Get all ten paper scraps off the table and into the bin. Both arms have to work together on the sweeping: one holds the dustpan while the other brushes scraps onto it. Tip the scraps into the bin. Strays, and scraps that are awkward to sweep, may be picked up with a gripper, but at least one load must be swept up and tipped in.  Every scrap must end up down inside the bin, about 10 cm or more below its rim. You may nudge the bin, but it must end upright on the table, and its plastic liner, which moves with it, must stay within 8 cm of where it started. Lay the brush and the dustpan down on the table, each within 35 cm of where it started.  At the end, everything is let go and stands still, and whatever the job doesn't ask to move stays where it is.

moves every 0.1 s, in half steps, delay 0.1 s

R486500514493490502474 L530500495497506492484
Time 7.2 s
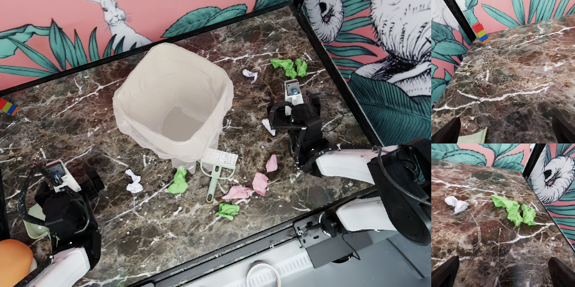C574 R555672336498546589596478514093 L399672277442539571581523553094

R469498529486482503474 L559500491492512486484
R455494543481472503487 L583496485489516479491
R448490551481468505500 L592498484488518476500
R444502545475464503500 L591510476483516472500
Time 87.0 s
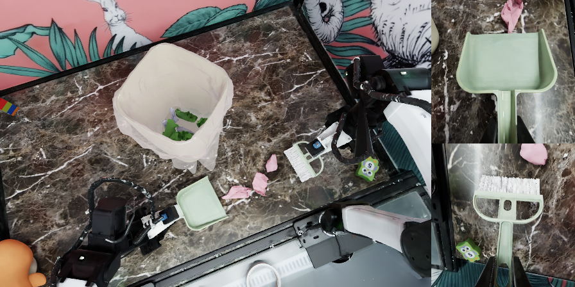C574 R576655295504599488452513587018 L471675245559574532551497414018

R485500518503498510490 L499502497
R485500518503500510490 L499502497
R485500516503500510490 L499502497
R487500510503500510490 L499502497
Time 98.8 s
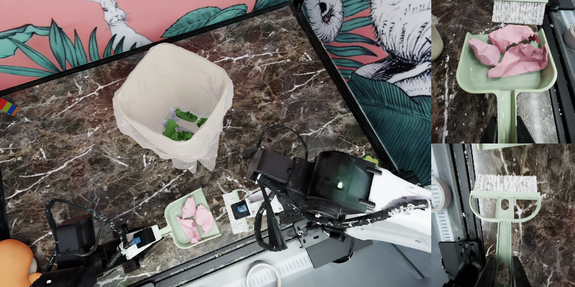C574 R533647258489599490470507595018 L465668236571562533546495411018

hold
hold
hold
hold
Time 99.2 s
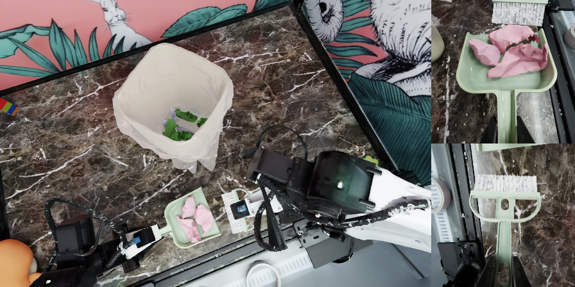C574 R532647258488599490469506595018 L465667236571562533546495411018

hold
L503474508
L509446516500498500490
R491518505496498516490 L512424520
R483534511490498531490 L515420517496494500490
R476552512485496544490 L513426510491494501490
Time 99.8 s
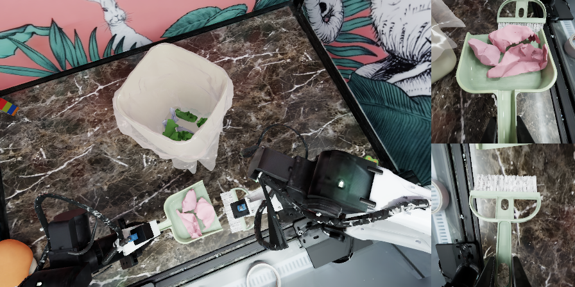C574 R532650260481598489471505596018 L467654241572559536545500410018

R467554508482490551490 L512430509488492504490
R452552507482486557490 L509432510486492503490
R446546507482484562490 L510434513485490505490
R442540505482482564490 L508436514485490505490
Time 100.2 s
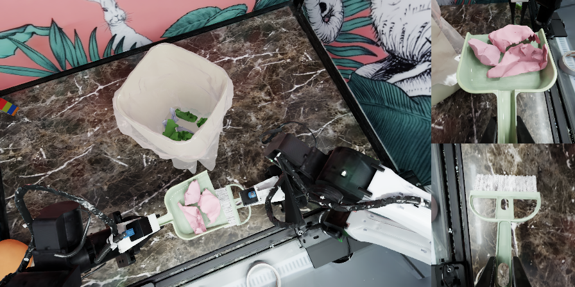C574 R531660263463591482470507595018 L470641244572559536545500411018

R442536505483484564490 L508436514487490506490
R441542498488484553490 L507436516488490504490
R441554492490486541490 L509436516490490505490
R447558488494488532490 L506436517490490505490
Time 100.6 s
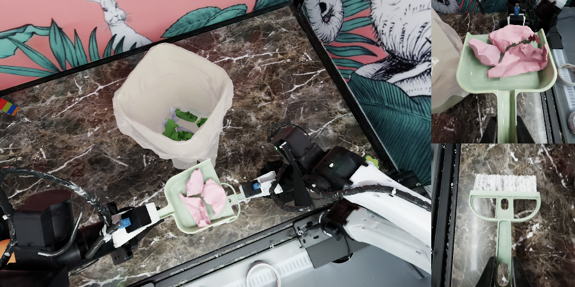C574 R526669264445579474466507594018 L472627248572559536546498411018

R453558488496492526490 L505436519489490506490
R463548490498494521490 L497442531489486506490
R471542493498496516490 L488450541489484506490
R478534496497498514490 L475468553491482507490
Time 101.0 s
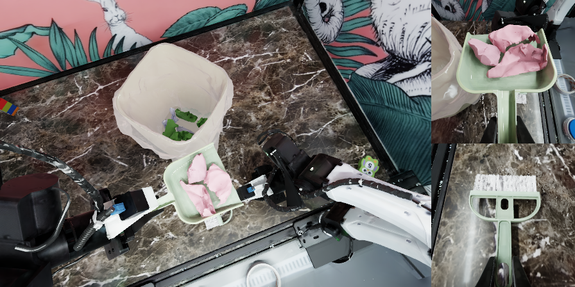C574 R521680264440575473462503593018 L474613255571560538549497413018

R486534492496498511490 L467480562491480507490
R490522487494498509490 L459492572491480505490
R497516486493500506490 L454498579493480506490
R501510486493500502540 L453500581495482507490
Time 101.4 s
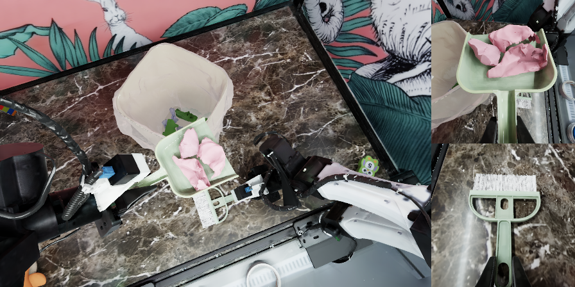C574 R519683265437573473462501592018 L470610265568561541555495416018

R504510484492500499540 L454500579498482506490
R505510483490500498534 L453498581500482506490
R505510483490500498505 L453496581500482506490
R505500483492500499500 L453496582500482506490
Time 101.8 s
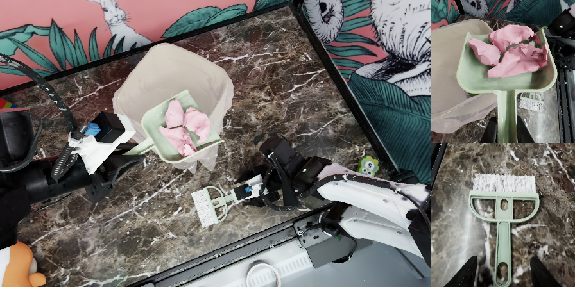C574 R520683265437573473462501593060 L464609278564562545560495420018

R503486486494498500500 L453498582498482506490
R501466492 L452500578497482507490
R500452494 L455500577497484507490
R499442497 L459506566499488514490
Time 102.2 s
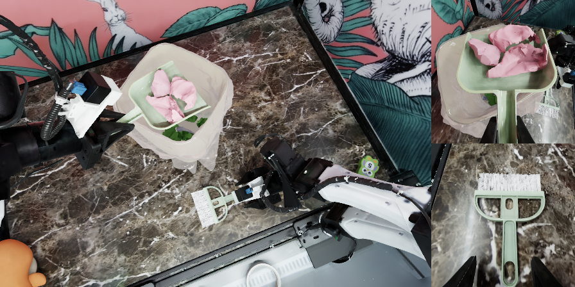C574 R520681263437573472462502592060 L459607291561562549565496424018

R503440497 L464510555499490519490
R512446496494500498500 L470518538502496529490
R519448497494500498500 L476520529505502536490
R522448498494498498500 L480522518509508544490
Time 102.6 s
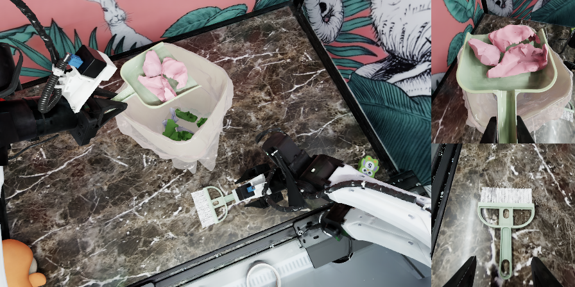C574 R520673264436572473462502593060 L455607299555566552567503426018

R523446501 L485524516512512547490
R524446499 L491520512512516552490
R525446497 L491514512514516553490
R520462493 L492506514515516555490
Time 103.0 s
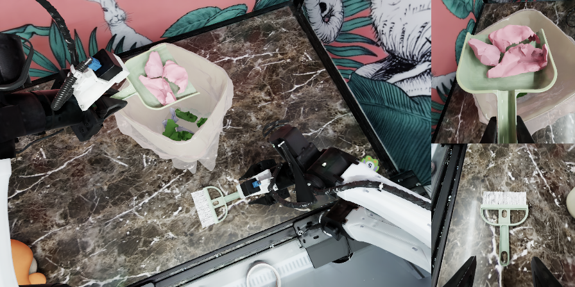C574 R522666266436572473463503593060 L455608301545572552558521421018

R514476491 L491502512513514554490
R511488489 L491500512513514554490
R507488494 L491500512513514554490
R503486497 L493504508512512556490
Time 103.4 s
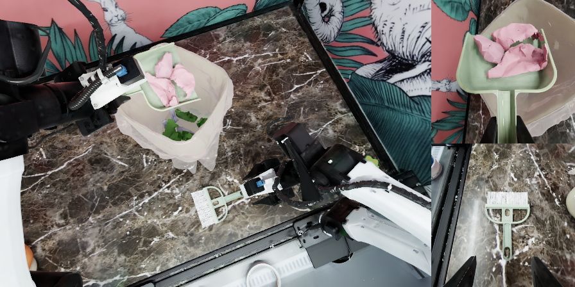C574 R524664265438573471462505592060 L457607302534576555543539419018

R500486500 L494504509512512556490
R500488500 L494504509512512556490
R500494500 L493500512515512555490
L493498512515512555490
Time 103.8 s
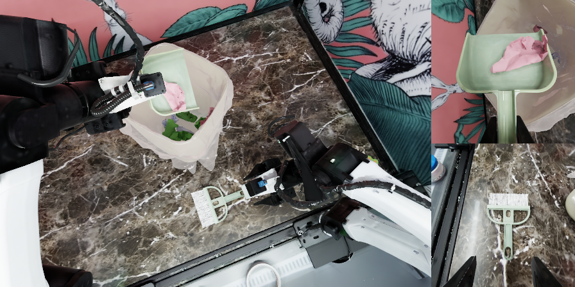C574 R524662264437572470461504592060 L460606302522579557524552418018

L495496513517512556490
L497492514518510552490
L497490514518508548490
L492488514516504541490
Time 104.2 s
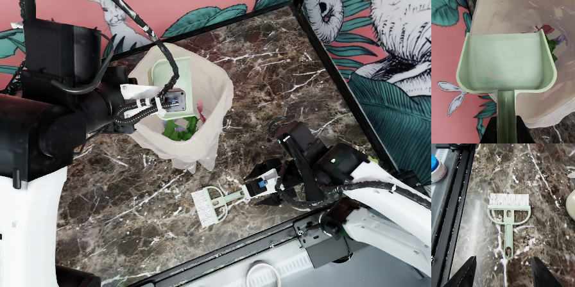C574 R524662264437572470461504592060 L463607303510580559501559420018

L491478512519504540490
L492476510520504538490
L494476509520504538490
L491474507517502528490
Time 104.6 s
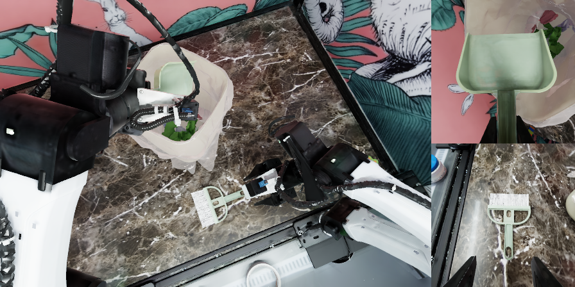C574 R524662264437572470461504592060 L465608303502579561487561422018

L485468505518498520490
L480466503516494513490
L480470501515494510490
L482470502513494510490
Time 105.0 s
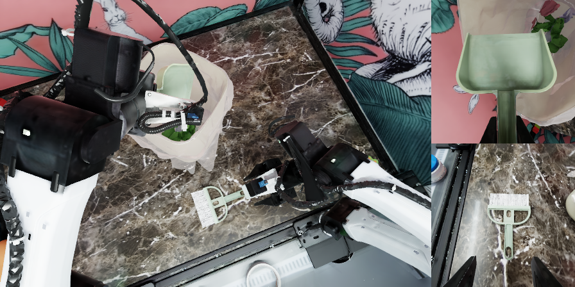C574 R524662264437572470461504592060 L465607304500578563483562424018

L485474500512494507490
L489476502510494506490
L493482502507496503490
L496492500
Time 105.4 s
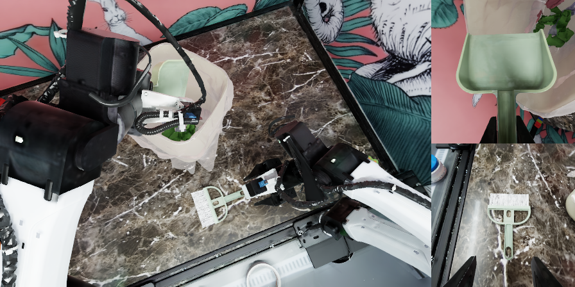C574 R524662264437572470461504592060 L463604304496574567482565426018

hold
hold
hold
hold
